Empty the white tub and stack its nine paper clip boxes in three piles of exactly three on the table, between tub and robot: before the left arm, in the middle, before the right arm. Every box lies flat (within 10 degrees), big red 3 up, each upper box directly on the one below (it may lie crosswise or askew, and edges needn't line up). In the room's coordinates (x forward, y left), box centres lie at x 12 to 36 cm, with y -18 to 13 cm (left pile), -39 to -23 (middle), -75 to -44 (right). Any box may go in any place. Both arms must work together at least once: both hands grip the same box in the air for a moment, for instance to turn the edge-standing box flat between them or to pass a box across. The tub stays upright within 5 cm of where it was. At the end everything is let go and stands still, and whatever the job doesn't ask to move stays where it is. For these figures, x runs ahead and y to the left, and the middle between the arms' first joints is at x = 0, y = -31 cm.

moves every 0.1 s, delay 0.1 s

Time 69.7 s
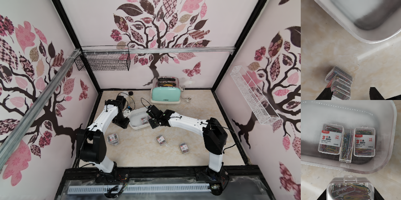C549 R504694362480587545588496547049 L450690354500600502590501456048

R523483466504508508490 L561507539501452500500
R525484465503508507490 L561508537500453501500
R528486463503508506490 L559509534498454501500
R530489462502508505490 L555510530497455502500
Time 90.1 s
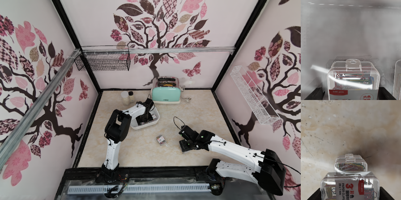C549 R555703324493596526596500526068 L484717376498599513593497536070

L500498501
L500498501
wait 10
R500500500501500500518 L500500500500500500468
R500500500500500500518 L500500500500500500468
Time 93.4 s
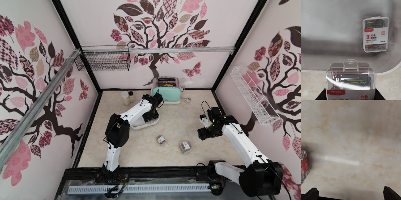C549 R587691334500599514597497523085 L498692363496599512592499538049

R496495500499498503500 L548499432504481503490
R496496499499499503500 L543513441504482502490
R496496499 L540526450504483501490
R496497499 L524531468503488502490
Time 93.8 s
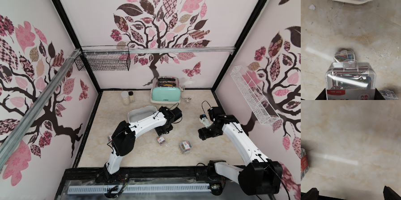C549 R587690335499599513597497526085 L517693340496599513589498545049

R496496500 L511532483502493504490
R496497500 L501520496502495504490
R497498500 L499510501503496502490
L498505501503497502490
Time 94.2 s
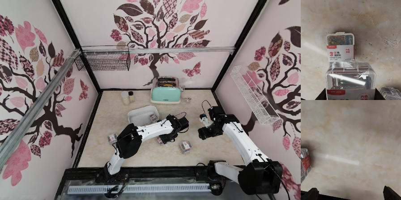C549 R586689335497599513597499526085 L523700333493599512586500550049

L497505501502498502490
L496505500502498502490
L497505500502499502490
L497504500
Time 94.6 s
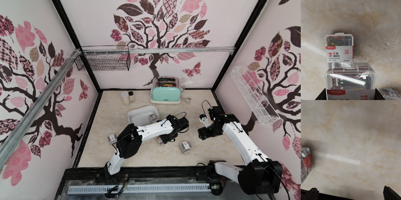C549 R586689334497599512596500526085 L523700334493599513586499552049

L497502500
hold
hold
hold
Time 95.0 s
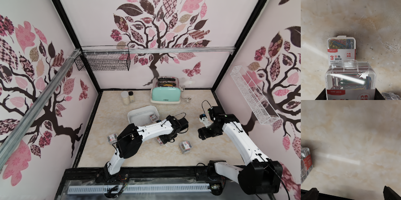C549 R586689334497599512596500526085 L522701334491599514585500552049

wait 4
L495505503499500499490
L490510506498500498490
L486517509498501497490
L486517513498502494490
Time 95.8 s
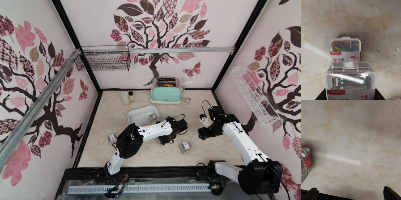C549 R586689334497599512596500526085 L518707334488598512585504553049

L492512511499502492490
L500507508500501492490
L504502504500501494490
L504503502499501496490
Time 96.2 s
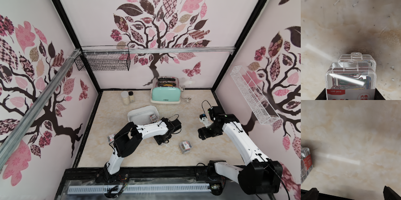C549 R586689334497599512596500526085 L514711336490599512585502553049

L503503501499501497490
L502502501498501497490
L502502501498501497516
L502502501498501497516
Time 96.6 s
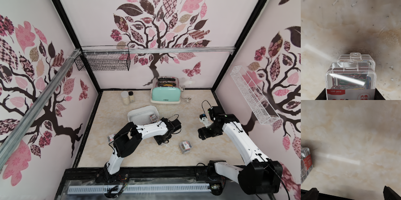C549 R586689334497599512596500526085 L514711336491599512585501552050

L502502501498500498512
L502500500
hold
hold
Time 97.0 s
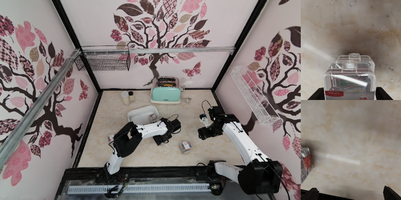C549 R586689334497599512596500526085 L514712336492599511585501553063

hold
L501499500
L501488500
L501477499
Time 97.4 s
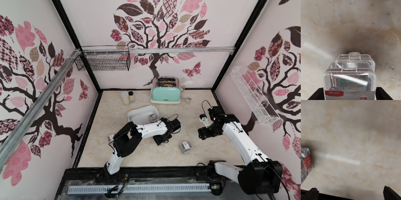C549 R586689334497599512596500526085 L515712336493599510585501552063

L498460497500501502500
L494449494499502503500
L491453501498511502511
L489462509497521501511
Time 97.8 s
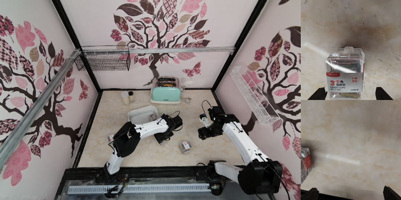C549 R586689334497599512596500526085 L516703337493599510586500551066

L485476524496536500516
L483486536495548500510
L483491542495555499505
L484494543495558499500
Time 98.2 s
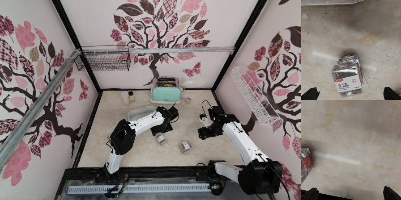C549 R586689334497599512596500526085 L512696347498600509597500523083

L485500541495559499500
L485504538495560500500
L484503538496560499500
L485501539497560497500
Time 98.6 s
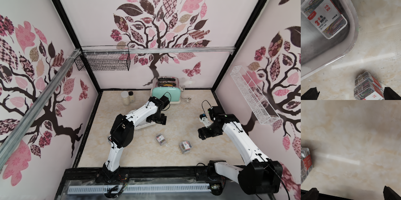C549 R586689334497599512596500526085 L506695363503600505596498472083

L485500539498559496500
L485501538498559496500
L487502531497553496500
L489503525497548496500
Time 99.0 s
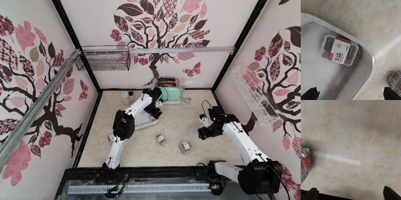C549 R586689334497599512596500526085 L500695379509600503569496427083

L493503514497532497500
L498502506498517498500
L502502498498508499500
L504501496498504499500
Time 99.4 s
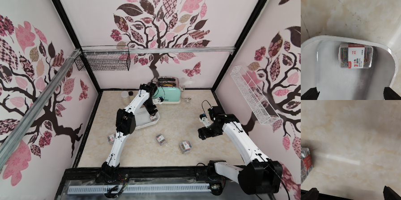C549 R586689334497599512596500526085 L497695387511599500545495411083

L505502497498503499500
L505502497498502499500
L505502498
L505503497
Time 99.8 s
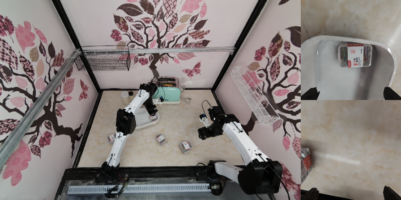C549 R586689334497599512596500526085 L497695387511599500543495410083

L505503497
L503502498
L502500499
hold
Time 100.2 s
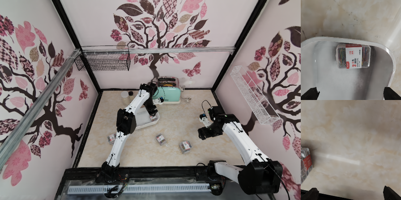C549 R586689334497599512596500526085 L497695386511599498543493410083

hold
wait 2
L502506500501501500500
L504511499502503500500
L506522501503504500500
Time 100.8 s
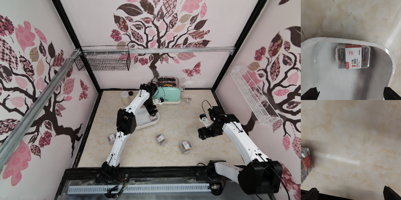C549 R586689334497599512596500526085 L497697386511599497542493410083

L509525504505504499500
L510522508507502498500
L510520510508501498500
L508516510507500498500
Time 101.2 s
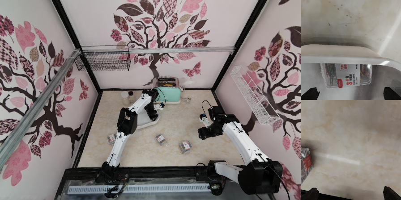C549 R586689334497599512596500526085 L498709383509599493540490409083

L506515508506500498500
L503512507505499499500
L501511505503499500500
L500506505
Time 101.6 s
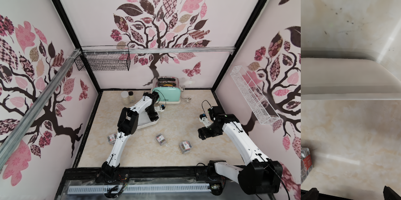C549 R586689334497599512596500526085 L500715384510599495539491408083

L499504504
L499504502
L498504501
L498503501
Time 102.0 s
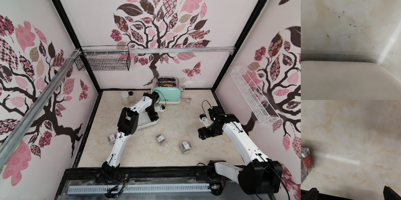C549 R586689334497599512596500526085 L500716385510599496539492408083

L498502501
L498502501
L498500501
L499499502
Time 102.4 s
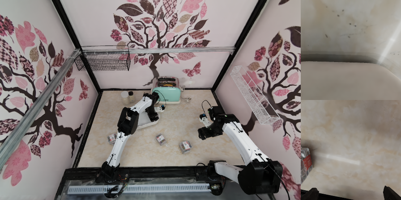C549 R586689334497599512596500526085 L500717385510599496539492408083

L499498502
L499498502
L499498501
L499498501
L499498501
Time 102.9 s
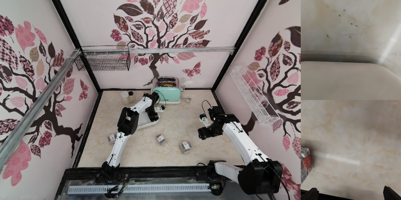C549 R586689334497599512596500526085 L500717385510599497539493408083

L500498500
L500498500
L500498500
L500498500
L500498500
L500498499
L500498500
L500498499
L500498499
L500498499
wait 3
L500498499499500500475
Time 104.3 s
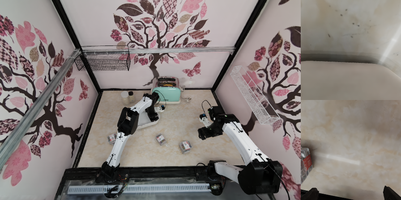C549 R586689334497599512596500526085 L500717385509600497539494408083

L500498499499501500475
L501498500499501500486
L502498501500500500490
L502498501500500499490
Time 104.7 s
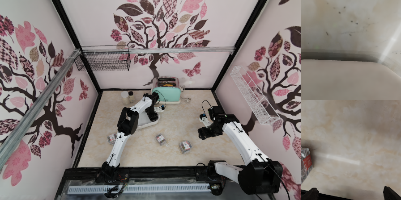C549 R586689334497599512596500526085 L499717385509600496539493408069

L501500502500500499490
L501500502
L502500501
L502491500
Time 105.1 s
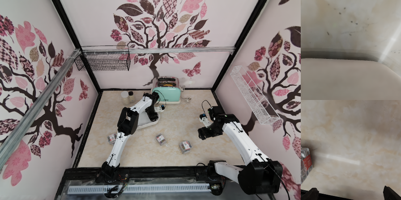C549 R586689334497599512596500526085 L500716385509600497539493408069

L500483498
L499463496
L497448493
L496443491500500500490
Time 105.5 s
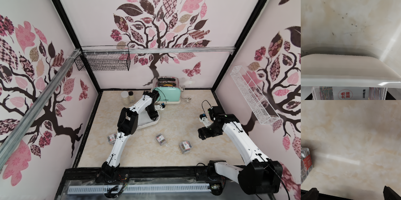C549 R586689334497599512596500526085 L500710386510599498539494408069

L495445489
L497463483500499500490
L500478481501498500490
L505493461501495501490
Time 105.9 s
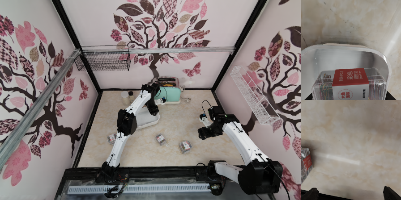C549 R586689334497599512596500526085 L500694385512599501539496408069

L514497450504491500490
L518497433506488501490
L520493429508486501490
L516496435508486501490
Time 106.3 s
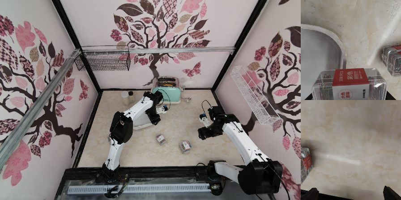C549 R586689334497599513596500526085 L502693362507600497543494410069

L511502443506485501490
L505510465505489501490
L501514482503493502490
L500511499504495501490
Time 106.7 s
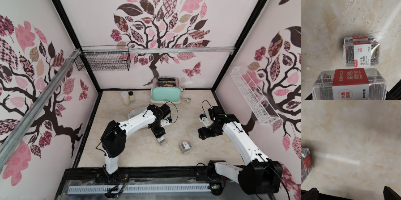C549 R586689334497599513596500526085 L506693340506600499548496413069

L500508504504496500490
L498505505504497500490
L497504505503498501490
L497502505503498501490
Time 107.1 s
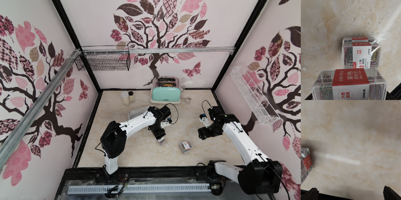C549 R586689334497599513596500526085 L507695340506600500551497414069

L498502504503498501490
L498502503
L498501502
hold
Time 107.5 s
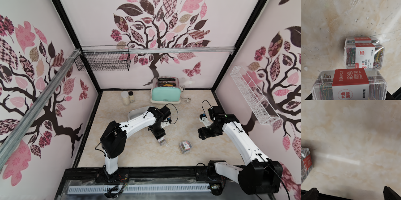C549 R586689334497599513596500526085 L506695341506600502552499415069

hold
hold
hold
hold
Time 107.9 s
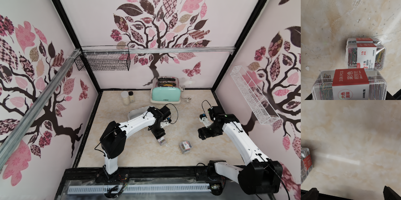C549 R586689334497599513596500526085 L506695341506600503552500415069

hold
L506506496498500499490
L512511492497500497490
L519519488495500496490
L524527485494500495490
L519530489495500496490
L512534494496500498490
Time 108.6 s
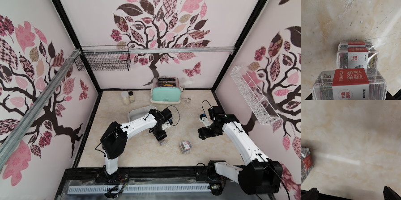C549 R586689334497599513596500526085 L510698338509600502552497415069

L506529498496500500490
L504522498496500501490
L504515498496500500490
L502512497496500501490
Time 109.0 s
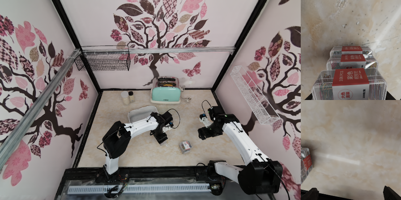C549 R586689334497599513596500526085 L511704337509600501552496415069

L501512496496500501517
L501511496496500501517
L501511496496500501513
L501511496496500501500
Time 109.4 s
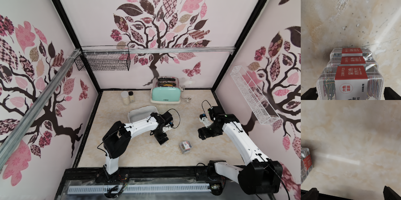C549 R586689334497599513596500526085 L511704337509600501552496415084

L500496496496500501500
L499480496496500502500
L494453494496500504500
L491431491495500505500
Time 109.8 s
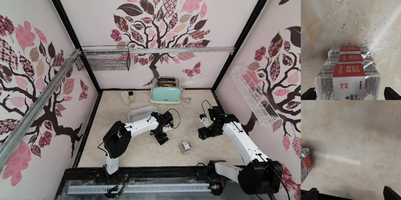C549 R586689334497599513596500526085 L511702337509600499552495415085

L494443494497501503509
L497463496499501501509
L494485494498500501505
L495492495
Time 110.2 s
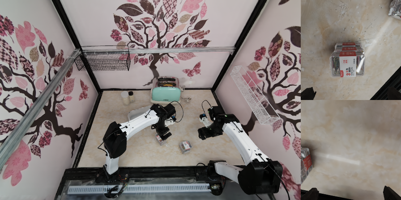C549 R586689334497599513596500526085 L513687338509600499552495415093

L497492497
L499492498
L499492498
L499492499
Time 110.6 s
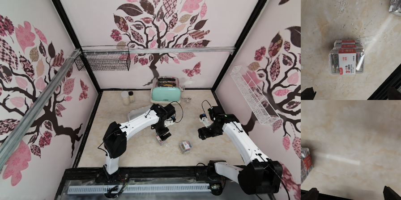C549 R586689334497599513596500526085 L512687337508600498552494415093

L500492499
L500493500
L500495500
L499497500
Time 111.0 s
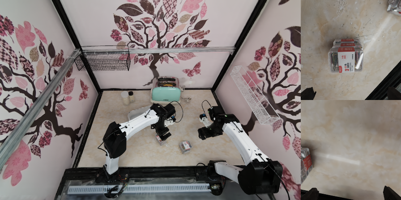C549 R586689334497599513596500526085 L512686337508600498552494415093

L500498501
hold
hold
hold
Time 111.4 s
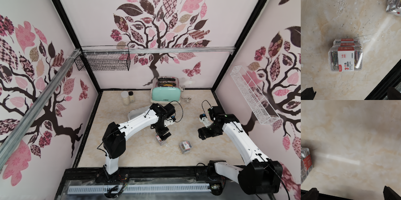C549 R586689334497599513596500526085 L512685336509600498552494415093

hold
hold
hold
hold
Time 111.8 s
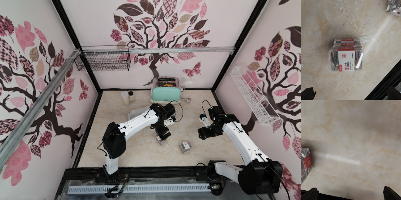C549 R586689334497599513596500526085 L512685337509600498552494415093

hold
hold
hold
hold
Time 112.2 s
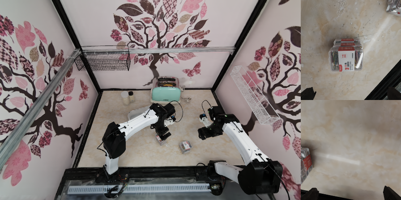C549 R586689334497599513596500526085 L512685337509600498552494415093

hold
hold
hold
hold
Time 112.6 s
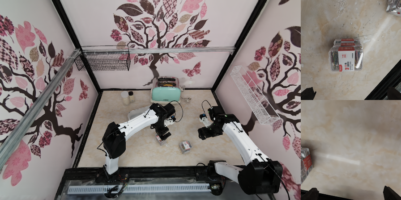C549 R586689334497599513596500526085 L512685337509600498552494415093

done
